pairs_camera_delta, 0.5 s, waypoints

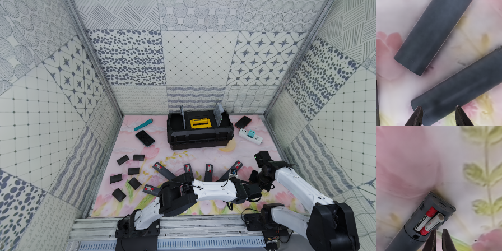R 358 322 822, -2 60 80, 83 46 -32, 5. L 210 351 797, 7 33 94, 98 17 -14, 34. Camera 877, 2 -65 -76

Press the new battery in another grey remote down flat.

R: position x=+0 y=+1 z=+6 rotation rx=-0.5 ry=+0.1 rz=-0.1 grip=-1 | L: position x=-1 y=+5 z=+6 rotation rx=+0.1 ry=-0.6 rz=+0.7
